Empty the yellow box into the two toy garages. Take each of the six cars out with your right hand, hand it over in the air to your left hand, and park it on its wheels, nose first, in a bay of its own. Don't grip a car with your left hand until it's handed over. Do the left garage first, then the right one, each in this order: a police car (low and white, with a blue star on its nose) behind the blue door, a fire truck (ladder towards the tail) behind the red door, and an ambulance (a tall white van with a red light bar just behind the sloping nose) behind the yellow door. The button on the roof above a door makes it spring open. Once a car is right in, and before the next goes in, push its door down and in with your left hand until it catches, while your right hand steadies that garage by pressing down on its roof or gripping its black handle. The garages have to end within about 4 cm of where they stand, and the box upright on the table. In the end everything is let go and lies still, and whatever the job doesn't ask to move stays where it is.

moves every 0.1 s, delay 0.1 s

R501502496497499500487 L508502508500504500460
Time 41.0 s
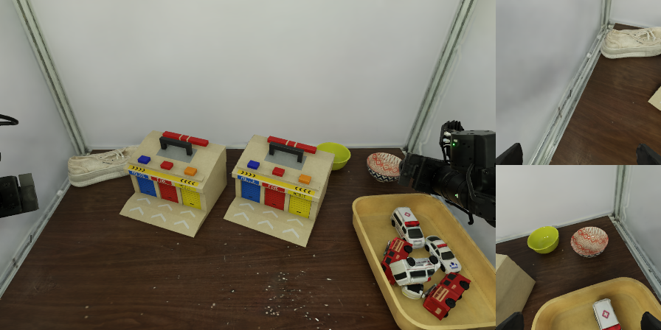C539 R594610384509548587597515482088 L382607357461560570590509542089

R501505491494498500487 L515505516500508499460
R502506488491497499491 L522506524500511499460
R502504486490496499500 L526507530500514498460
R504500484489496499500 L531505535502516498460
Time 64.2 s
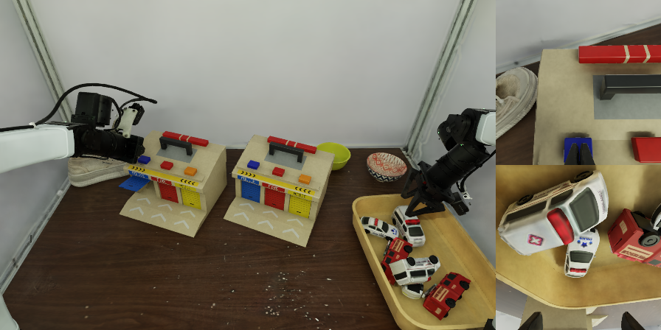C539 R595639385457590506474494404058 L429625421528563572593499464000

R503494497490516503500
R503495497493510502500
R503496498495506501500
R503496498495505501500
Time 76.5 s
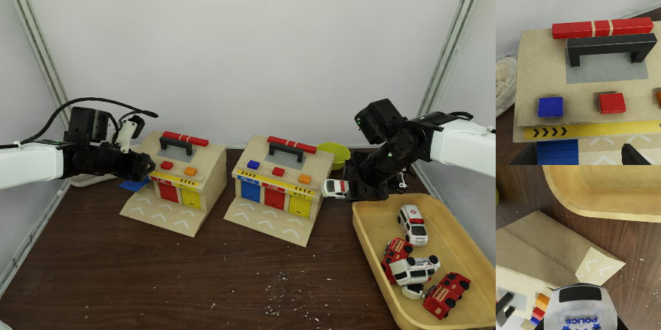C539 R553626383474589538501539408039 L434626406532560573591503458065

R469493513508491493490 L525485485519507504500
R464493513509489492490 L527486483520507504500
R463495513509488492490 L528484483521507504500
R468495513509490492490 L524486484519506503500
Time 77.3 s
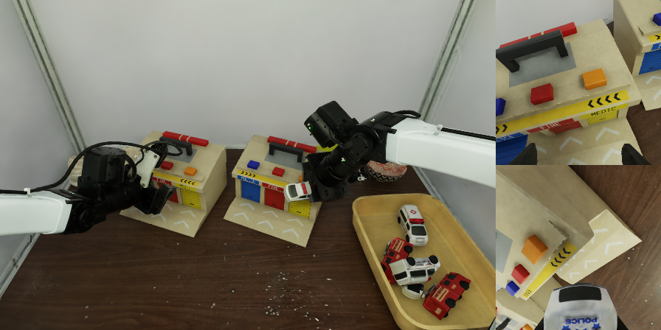C539 R533626382474588540524546415039 L449630391539545580582521448065

R462499513510488493490 L527484481521506502500
R468499513509490493490 L522484484518505501500
R464502511509489493490 L524485481519506502500
R462503511510488492490 L525484481520506502500
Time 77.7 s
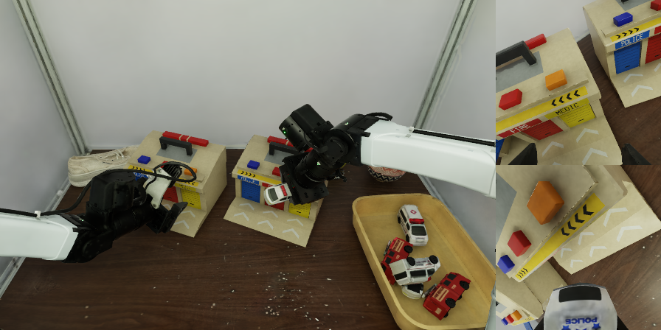C539 R521627382473587541536549421039 L457631384545536582577532444065

R470501513509491494490 L521485485517504501500
R466503511509489493490 L524489482517505502500
R464504511510489493490 L524491482518505502500
R470501512509491494490 L519495485514503502500
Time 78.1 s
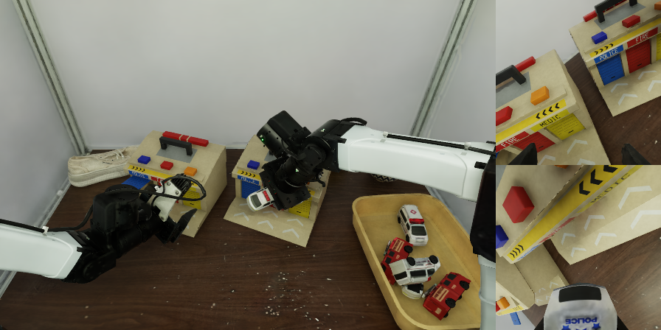C539 R511628383472586543546551428039 L464630377550525583572541444065

R470504510509491494490 L520496484514504502500
R473505509508491494490 L517491487514503501500
R472502511509491494490 L518492486514503501500
R479501511508493495490 L514494488511502501500
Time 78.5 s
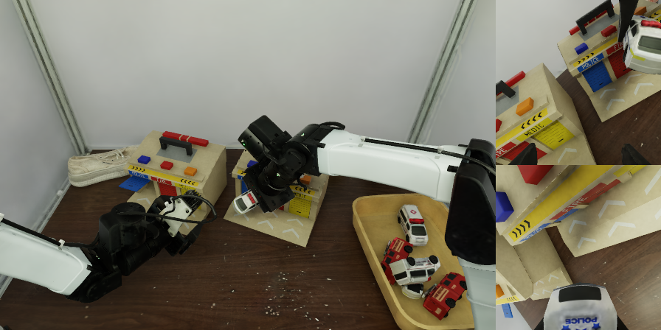C539 R503630383471585544553552434039 L470632372553520582568548444065

R482502509507494495490 L511493491510501500500
R485502509506495495490 L509492493509501500500
R484501511507496496490 L510494492508501500500
R486503509506496495490 L510496492507502501500
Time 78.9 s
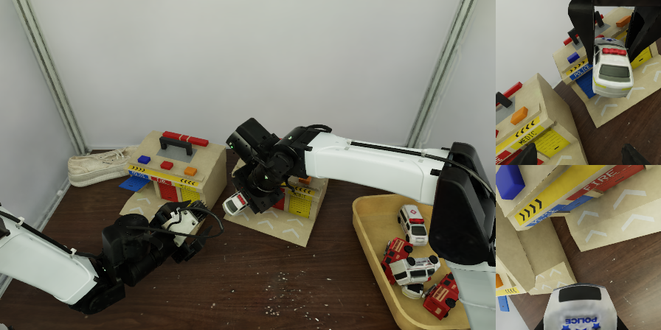C539 R497630383470584545558554439039 L473632368556514582565553446065

R489504507505496495490 L509497493507502500500
R489503508505496495490 L508497493506501501500
R489502508505497496490 L508498493506501501500
R490503507505497496490 L508497492506501500500
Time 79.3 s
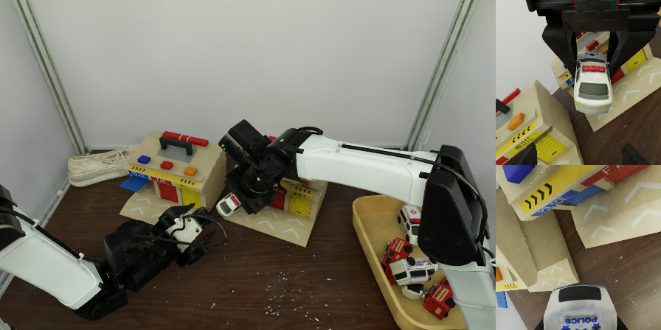C539 R494631383469584545561554442039 L476632366557512581564556447065

R493503506505498496490 L506497495505501500500
R496503506504498496490 L503498497503500500500
R497501508504499496490 L502496499
R498501509504499497490 L502496499
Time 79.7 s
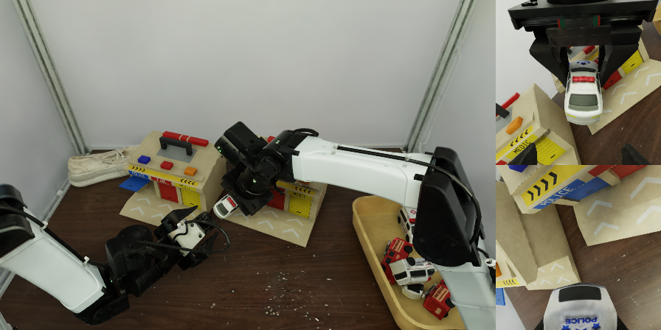C539 R493632383469584545563554443039 L477633366558510581563558448065

R498501508504500497490 L502496498
R499502508504500497490 L503496498
R499501507503500497490 L502497499
R499500505502500498490 L502498499
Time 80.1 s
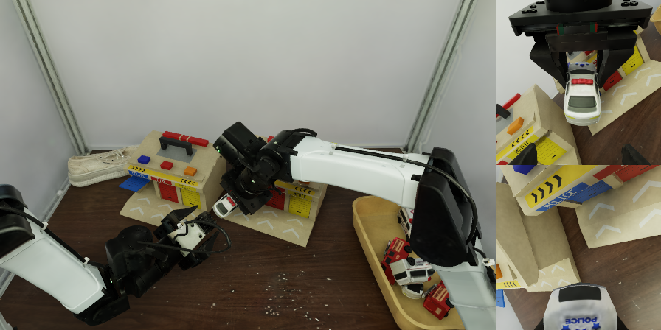C539 R492632384470583547564554444039 L477632365558509581563558448065

R500499502
hold
hold
hold
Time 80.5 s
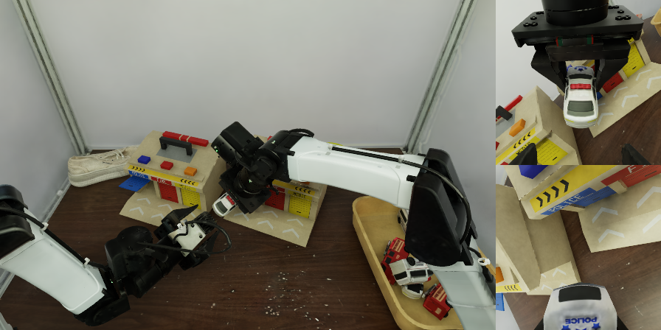C539 R492632385472583548564554445039 L477631365558508581563558449065

hold
hold
hold
hold
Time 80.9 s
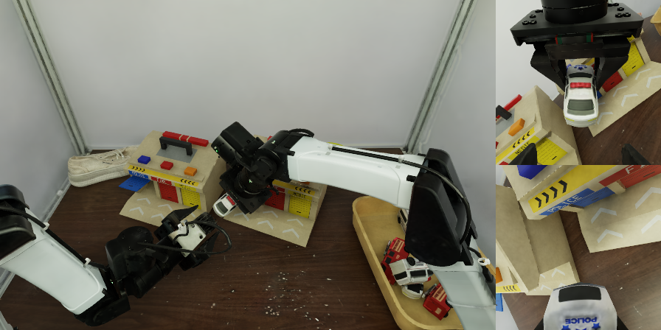C539 R492632385472583548565553445039 L477632365557509581563558449065

hold
L507501509501501499500
L513502516
L514501517
L515494519502501497500
L511489518503501496500
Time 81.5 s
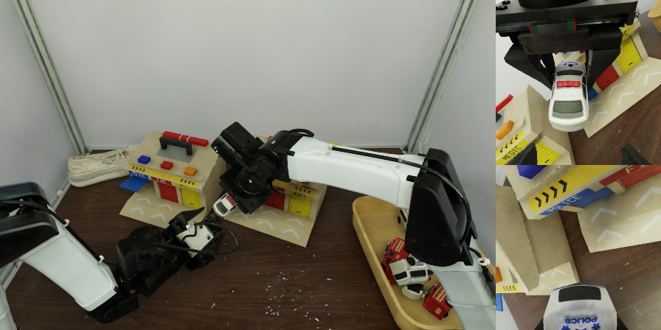C539 R492632385472583548565553445039 L481635368558510581562559448065

L510491518502501496500
L508492515502501497500
L507492513502501497500
L507492512502501498500
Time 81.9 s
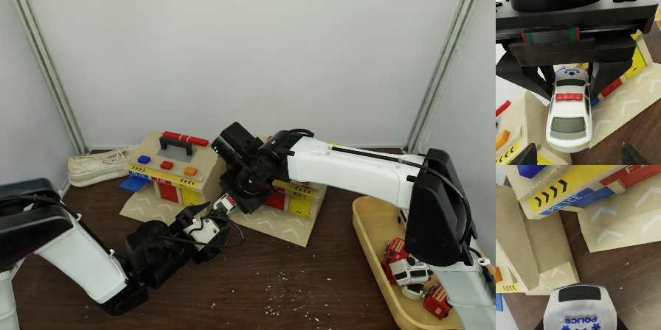C539 R492632385472583548565553445039 L483635371558509581563558449065

L506493513
L506493514
L506494514
L505495512
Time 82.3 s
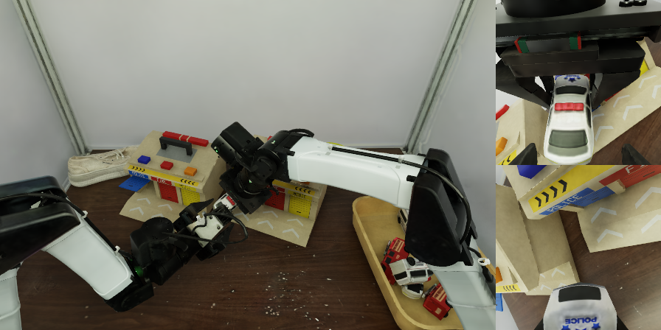C539 R492632385472583548565553445039 L485634373558507581563558449065

L503496509
L501496507
L500496506
L500496506
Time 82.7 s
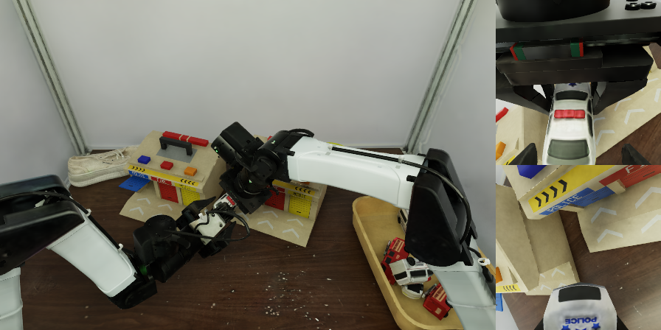C539 R492632385472583548565553445039 L486634374559507581563558449065

L500496506
L500497506
L500498504
hold
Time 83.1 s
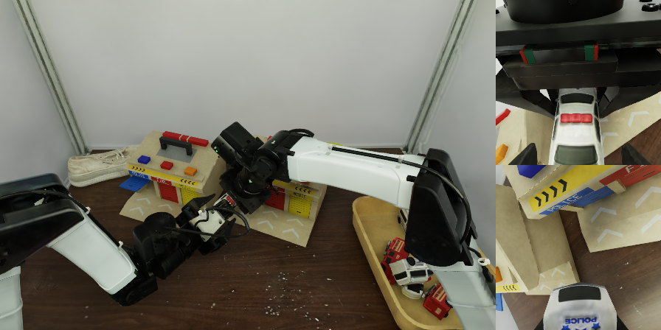C539 R492632385472583548565553445039 L485633376559506581564558449065

hold
hold
hold
hold
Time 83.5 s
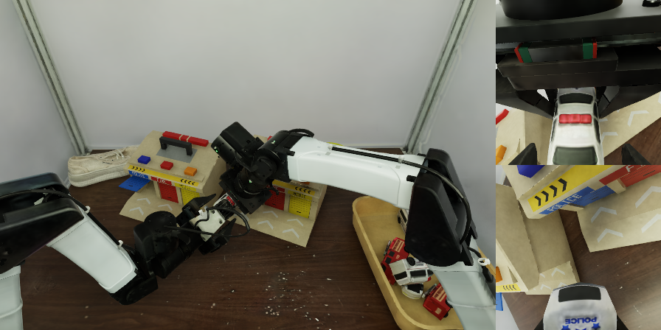C539 R492632385472583548565553445039 L486633376559507580563558449065

L500499500500500499460
L500498500500500499460
L500498500500500499460
R499498501 L501499499500500499463
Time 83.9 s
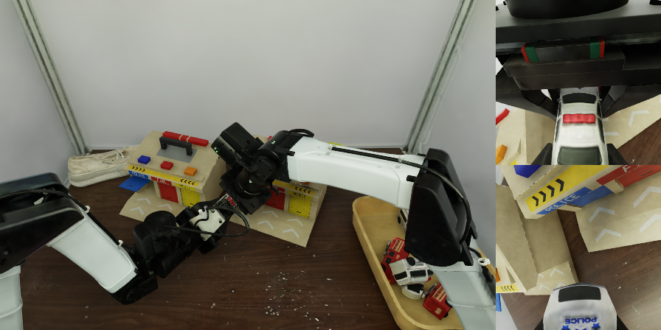C539 R492633385472584547565553445039 L485633376559507581563558449039

R499498501 L501499499500500499463
R499498501 L501499499500500499463
R499498501
R499498501
R499498501
R499498501
R499498501
R499498501
R499498501
R499498501
R499499501
R499498501
R499498501
R499498501
R499498501
R499499501501500501522
R499499501501500501522
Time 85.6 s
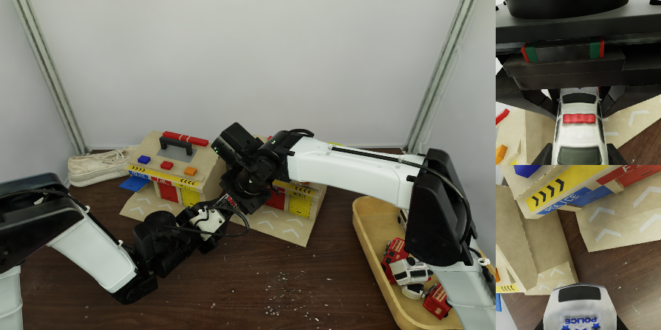C539 R492633385472584547565553445039 L485633376559507581563558449039

R499498501501500501521
hold
R503502498
R503503498
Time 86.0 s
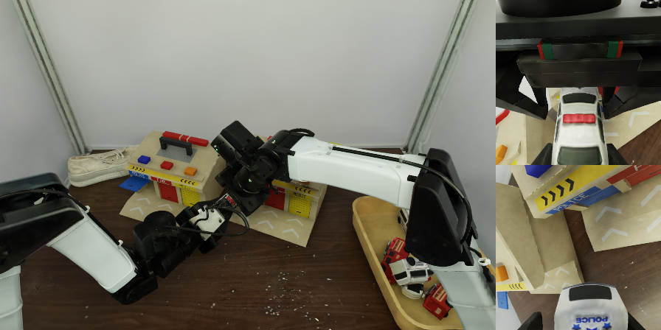C539 R491631385470582549563555446059 L485633376559506581564558449039

R503504498
R503505498
R503505498
R507492491
R511479483
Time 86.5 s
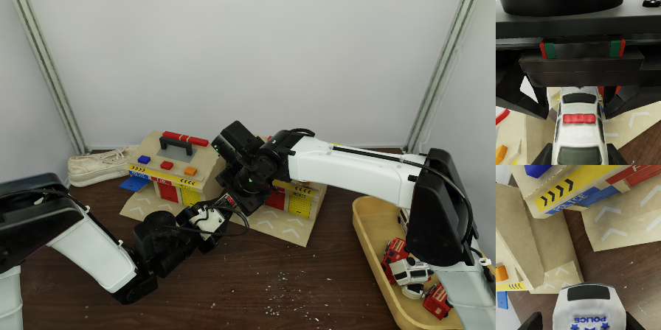C539 R492632385471582548564555446059 L485633376559506581564558449039

R512471480
R511469482501499498500
R509476486502498497500
R505491499506494494500 L485500500496498498490
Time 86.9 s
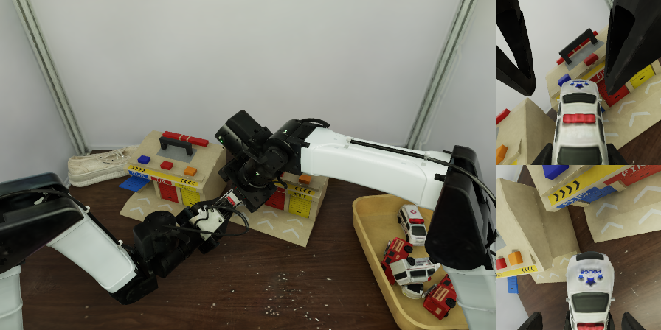C539 R494621379468581548564556448059 L485633376559506581564558449039

R499498510510490491500 L469499499492495496490
R498501513511490492500 L469499498492495495490
R494502519514487491500 L459499496489494494490
R491503523516485491500 L458501495488494493490
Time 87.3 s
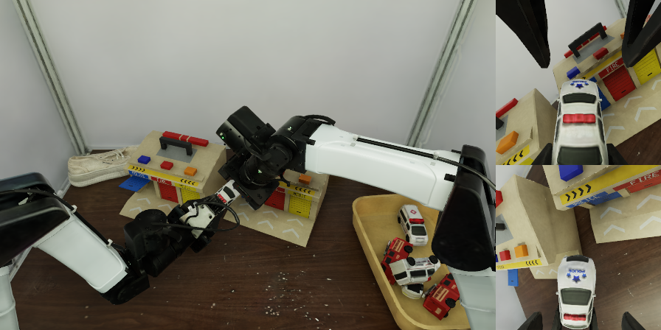C539 R494620380468580550570556456059 L480631377556507583568553450039

R492502521514487492500 L463509494488495496490
R490503523515486492500 L460511494487494495490
R490505526516485491500 L460514493485495494490
R492508524514488492500 L466517492486497496490
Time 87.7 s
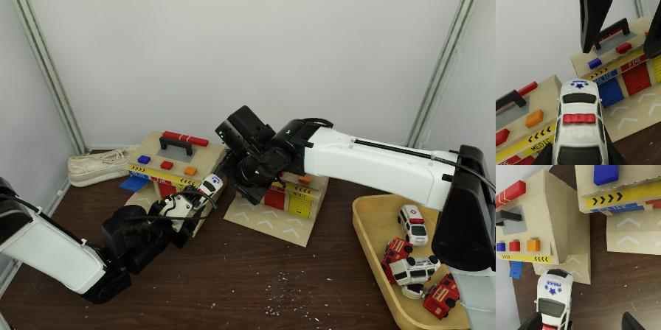C539 R490618383463575555579557475059 L467630376550510586576543451039

R492509527516487491500 L461517493486495495490
R491510529517486490500 L462519491485496494490
R492511526514488491500 L467523490486497496490
R491510528515487491500 L463524491485496495490
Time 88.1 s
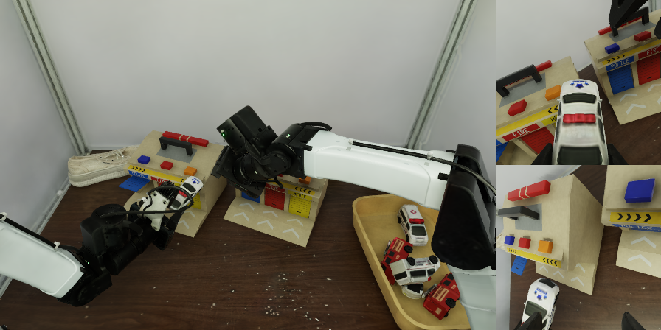C539 R488617387459569560584555494059 L455631377544514589582533454039

R489513529516486491500 L464526490485496494490
R490517526513488491500 L468527489486497496490
R488520527514487490500 L465528489486496495490
R486521527514485490500 L466529489486497494490
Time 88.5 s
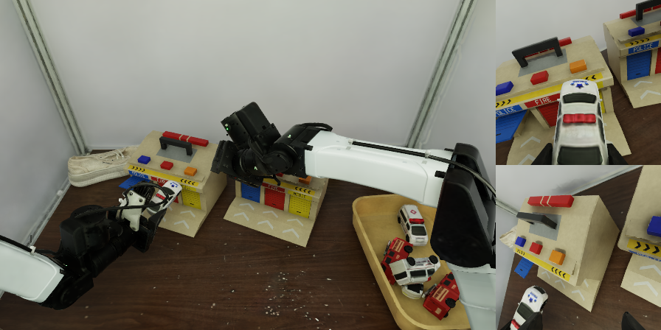C539 R487615392456563564586551508059 L446634377540519590587525457039

R487520523512486491500 L471527489487498495490
R487520525513485491500 L469530489486497494490
R486519525514484491500 L470530488486498493490
R486519523512486492500 L476528487488499494490
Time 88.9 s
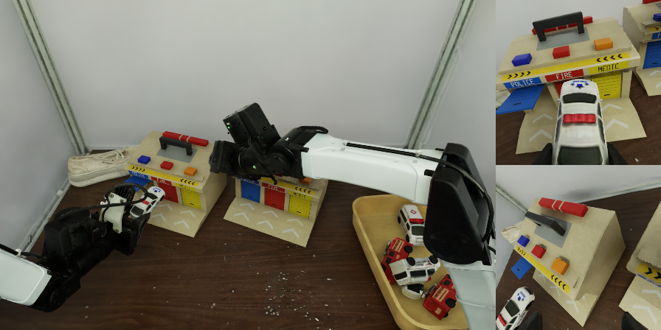C539 R484615397451558566587542527059 L435639376536525590591514460039

R485521524513484491500 L472530488487498494490
R484520526515482491500 L475531488487499493490
R482517529518480490500 L475533494488500494490
R481514531519478490500 L475534499488499495490
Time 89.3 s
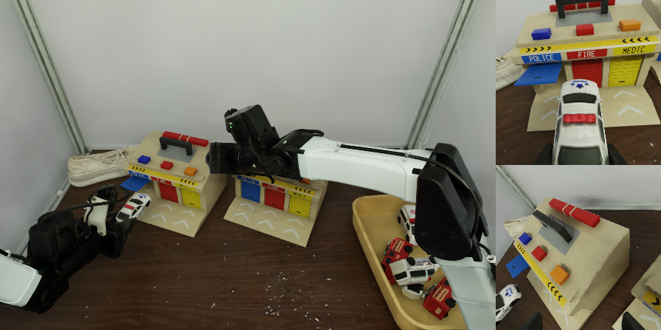C539 R482617401447554566585533541059 L426644377532530590593507465039

R481510530519479491500 L486526508492502496490
R480504527519480493500 L494514514497504496490
R481499524517482495500 L498503521501504497490
R484498518513486498500 L501496516503504498490
